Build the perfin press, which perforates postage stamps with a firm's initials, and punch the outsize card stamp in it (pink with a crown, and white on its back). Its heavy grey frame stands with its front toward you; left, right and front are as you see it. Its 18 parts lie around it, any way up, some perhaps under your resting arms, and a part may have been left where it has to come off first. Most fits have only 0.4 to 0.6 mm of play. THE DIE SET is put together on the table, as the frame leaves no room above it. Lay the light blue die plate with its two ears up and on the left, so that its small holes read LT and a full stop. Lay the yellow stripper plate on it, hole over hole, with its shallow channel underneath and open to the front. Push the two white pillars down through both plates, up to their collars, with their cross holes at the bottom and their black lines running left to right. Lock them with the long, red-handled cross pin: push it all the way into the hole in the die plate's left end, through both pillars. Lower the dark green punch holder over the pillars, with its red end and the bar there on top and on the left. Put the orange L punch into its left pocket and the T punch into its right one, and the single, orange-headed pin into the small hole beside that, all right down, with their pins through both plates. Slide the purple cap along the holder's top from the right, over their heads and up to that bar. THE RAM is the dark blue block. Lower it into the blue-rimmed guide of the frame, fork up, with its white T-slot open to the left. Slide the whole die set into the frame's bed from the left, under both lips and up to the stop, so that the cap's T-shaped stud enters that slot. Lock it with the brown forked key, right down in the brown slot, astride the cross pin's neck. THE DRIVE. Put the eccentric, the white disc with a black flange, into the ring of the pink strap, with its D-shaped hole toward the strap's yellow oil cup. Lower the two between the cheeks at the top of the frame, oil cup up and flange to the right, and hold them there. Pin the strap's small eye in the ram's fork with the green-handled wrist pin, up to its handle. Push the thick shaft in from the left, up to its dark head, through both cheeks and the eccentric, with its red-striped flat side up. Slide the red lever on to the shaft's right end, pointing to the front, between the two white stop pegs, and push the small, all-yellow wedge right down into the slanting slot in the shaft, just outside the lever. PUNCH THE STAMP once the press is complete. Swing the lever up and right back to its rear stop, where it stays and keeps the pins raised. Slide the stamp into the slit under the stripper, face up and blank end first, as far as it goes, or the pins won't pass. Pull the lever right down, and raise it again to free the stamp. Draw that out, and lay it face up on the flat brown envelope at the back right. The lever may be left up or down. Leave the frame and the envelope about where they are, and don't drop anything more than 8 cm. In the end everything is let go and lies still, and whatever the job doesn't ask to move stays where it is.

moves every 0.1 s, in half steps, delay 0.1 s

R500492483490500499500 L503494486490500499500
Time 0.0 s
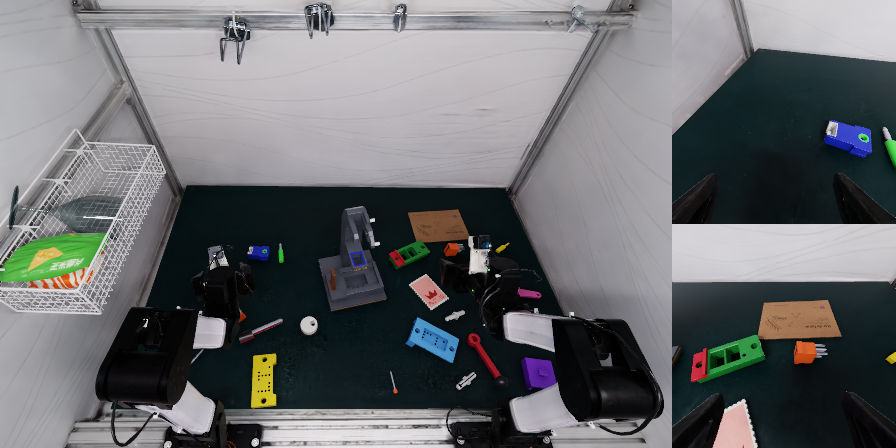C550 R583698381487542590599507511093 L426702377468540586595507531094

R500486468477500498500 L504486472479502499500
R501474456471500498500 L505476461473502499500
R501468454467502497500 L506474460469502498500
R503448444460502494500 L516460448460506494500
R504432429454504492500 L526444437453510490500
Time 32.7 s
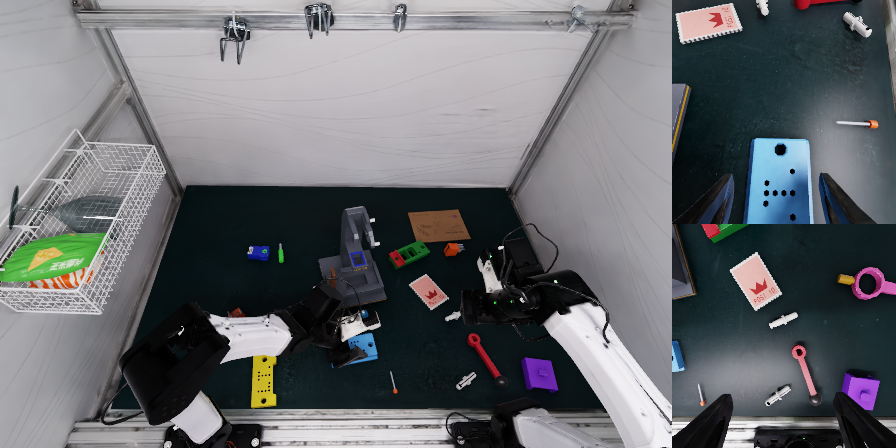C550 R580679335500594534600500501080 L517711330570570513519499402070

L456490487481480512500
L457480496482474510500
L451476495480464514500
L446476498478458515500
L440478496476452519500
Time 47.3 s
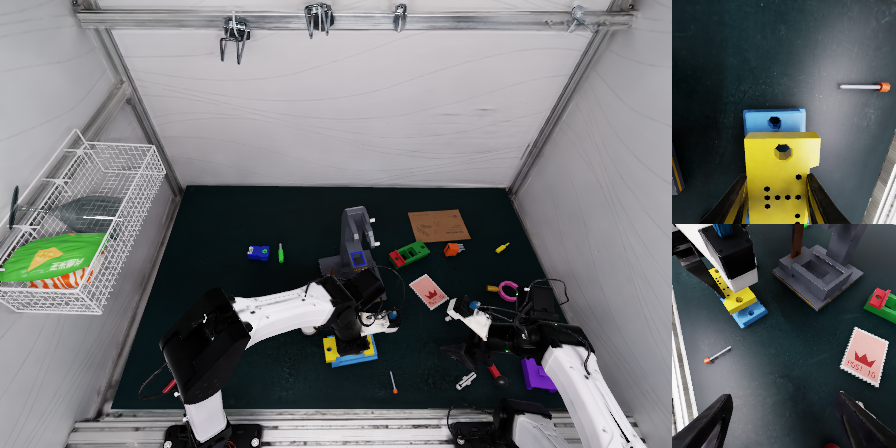C550 R563693329432564535546500589080 L514710329525597502514499401047

L516498516505496498490
L512496515505496498490
L510494514505496498490
L510492514505496498490
L508494513
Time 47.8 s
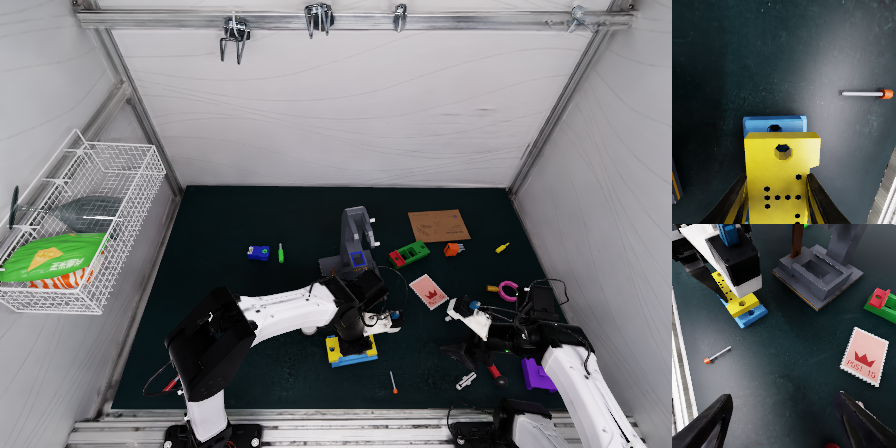C550 R563693329432564535546500589080 L515711329525597503514499401047

L509494512
L507494511
L507494511
L506494508
L506494506
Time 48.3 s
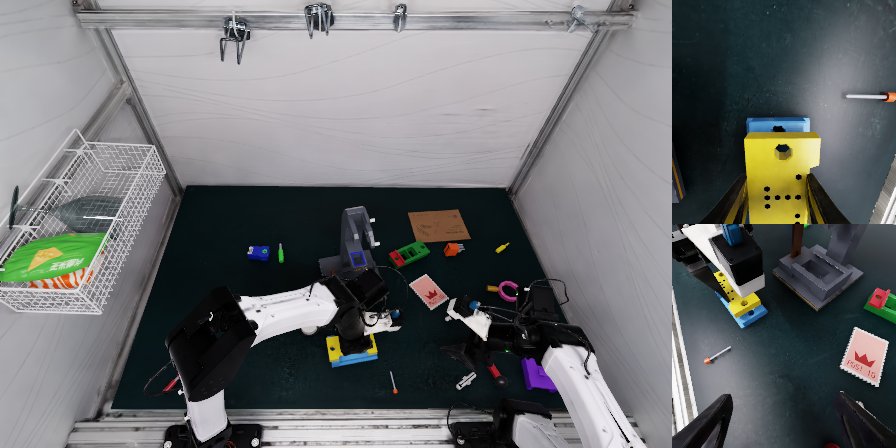C550 R563693329432564535546500589080 L516710330525597504516500401047

L503496503
hold
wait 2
L500500500488500498490
L500500500478500497490
L499504497476500496490
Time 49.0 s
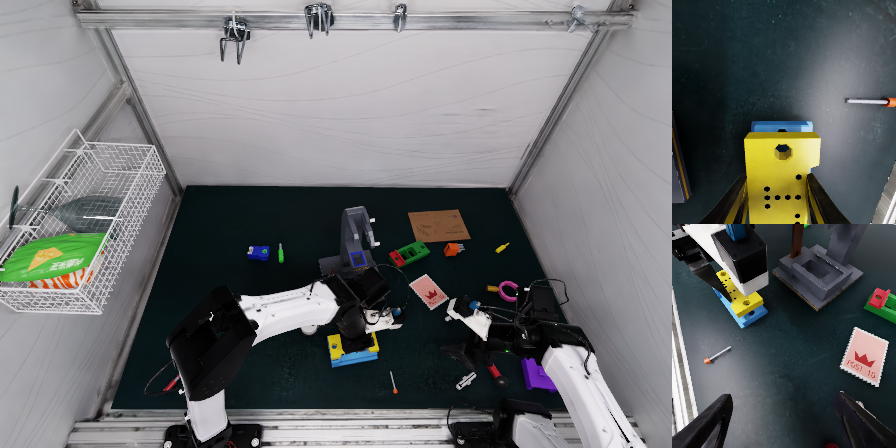C550 R563693329432564535546500589080 L518710331527596503516499401047

L494510494477502498490
L489510490483504500490
L493508491487504500490
L495510496500504500490
L497514497510504501490
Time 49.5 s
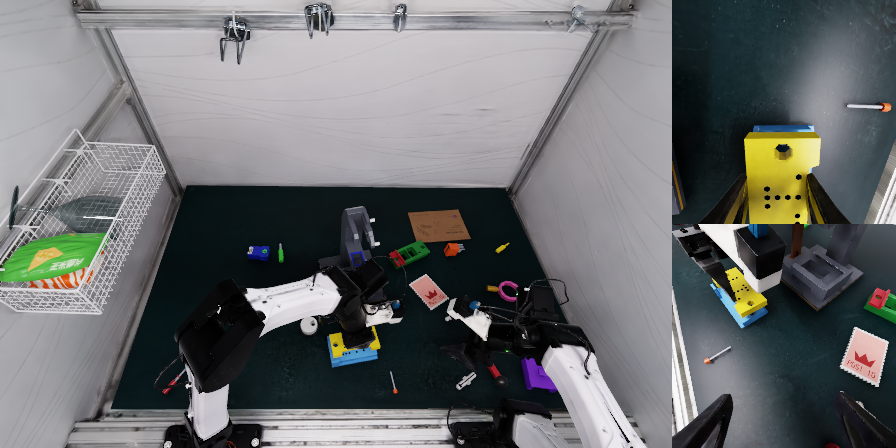C550 R563693329432564535546500589080 L517710332528596497518492402047

L496518494512504502490
L493520491514504503490
L493522489514502503490
L493522489509502503490
L493520491
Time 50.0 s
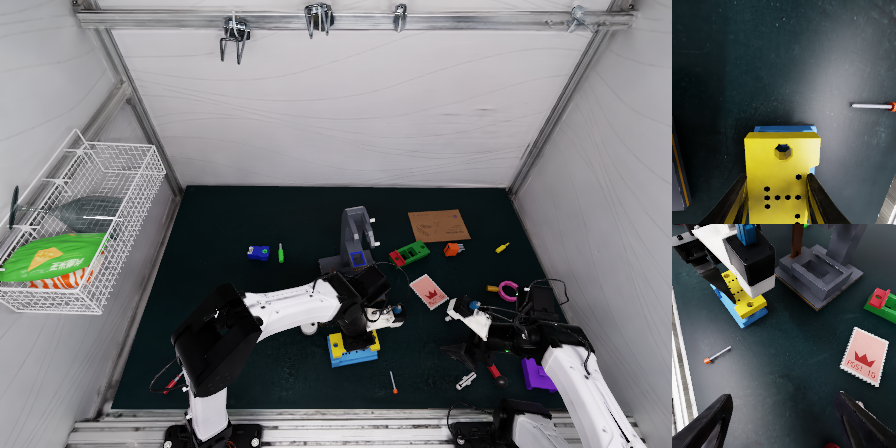C550 R563693329432564535546500589080 L517711332526596505516501401047

L493520491
L493518491
L493518491
L492516493
L492514493
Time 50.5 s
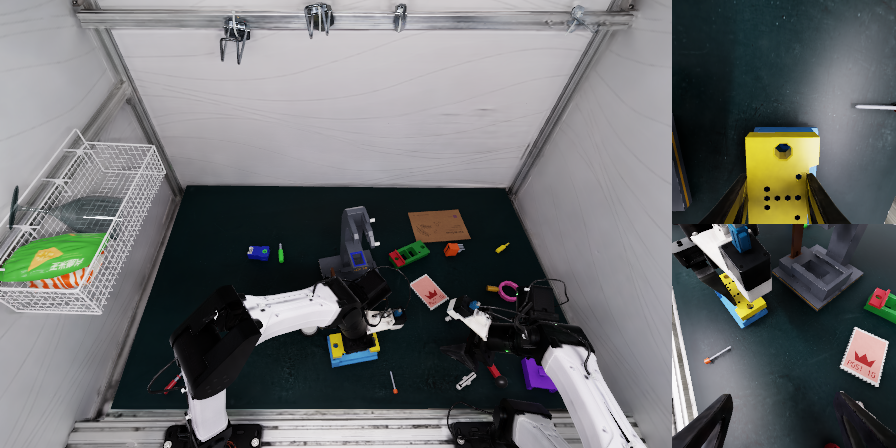C550 R563693329432564535546500589080 L518712332526596507516503401047

L492512493
L492512493
L492510493
L492510493
L492510493
L492510493
L492510493
L492508493
L492508493
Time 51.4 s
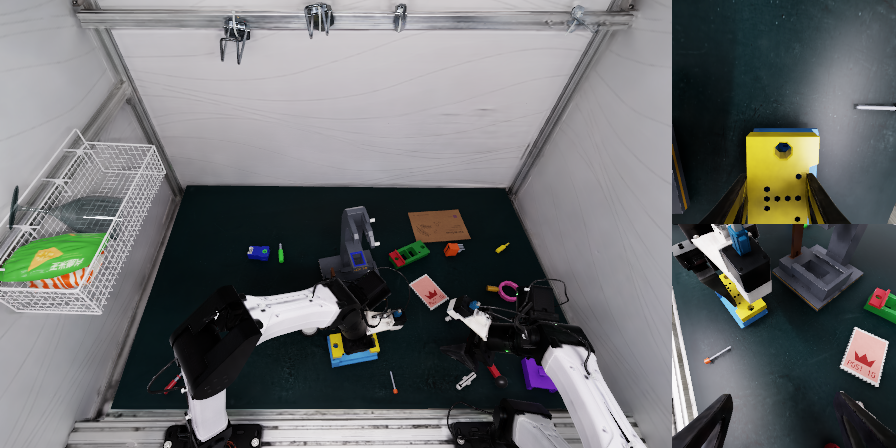C550 R563693329432564535546500589080 L518712332527596507516503401047

L492508493
L492508493
L492508493
L490504492499500497490
L490498492503498491490
L489502494500498487490
L489508494494500487490
L491510495490500492490
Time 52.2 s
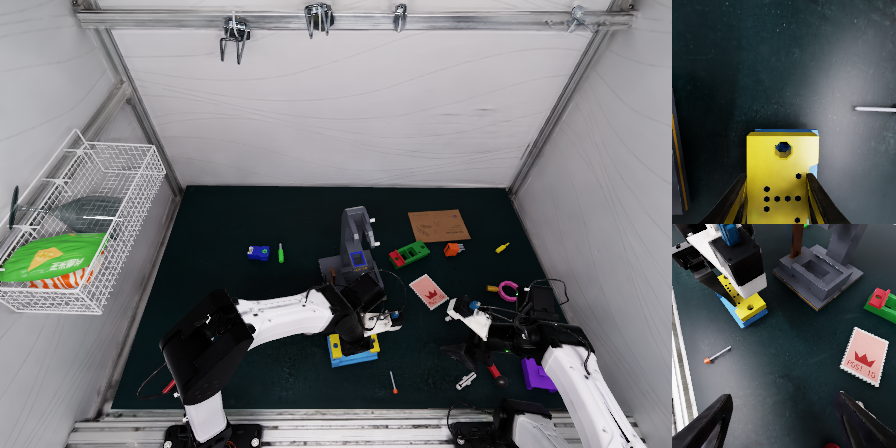C550 R563693329432564535546500589080 L518712332533594511516505401047

L490514492490500499490
L490516492493500502490
L490516492494500504490
L490514492494500504490
L490514492494500504490
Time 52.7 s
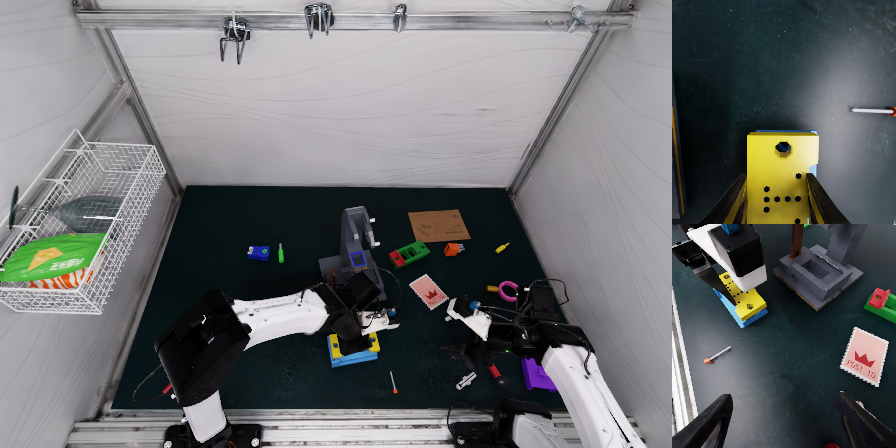C550 R563693329432564535546500589080 L518712332536593509517503401047

L490514492494500504490
L490514492494500504490
L490514492494500504490
L490514492494500504490
L490514492494500504490
L490514492494500504490
L490512492494500504490
L490512492494500504490
L490506492494500500490
L490500492495500496490
L490494492494500494490
L490490492494500492490
L491492490496500494490
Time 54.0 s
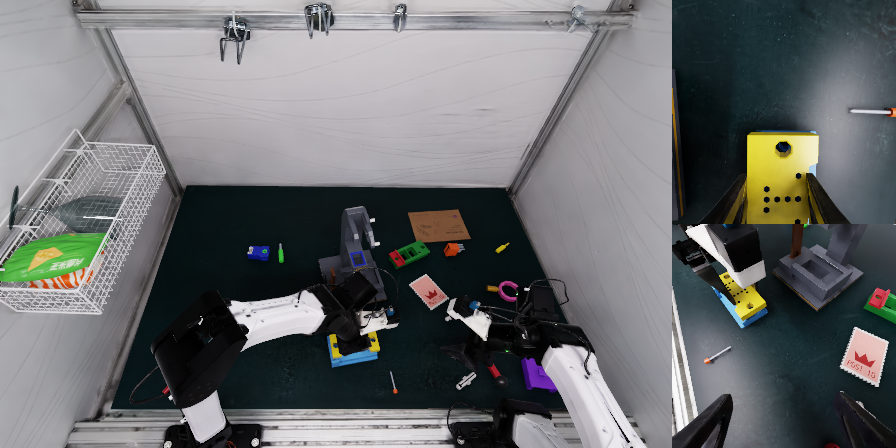C550 R563693329432564535546500589080 L518711332540591509517502402047

L491496490
L490496492
L492498493
L490498492495500502490
L492498493495500502490
L492498493
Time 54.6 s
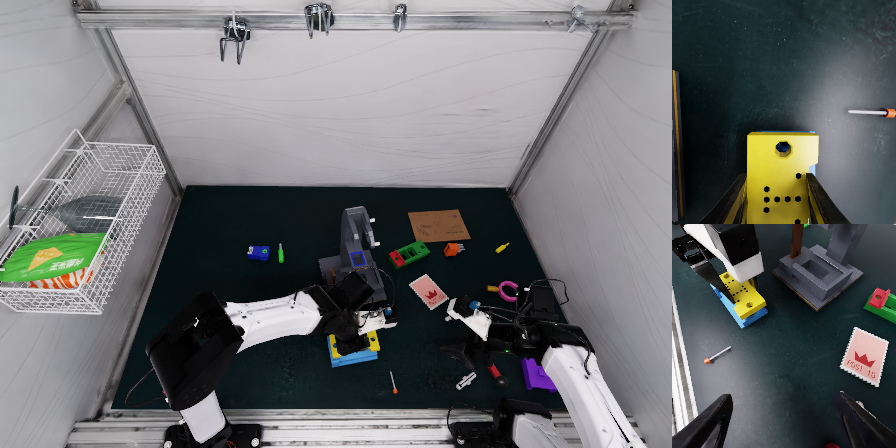C550 R563693329432564535546500589080 L518711332542590509517502401047

L492498493
L494498494
L495498496
L498496499
L507490509
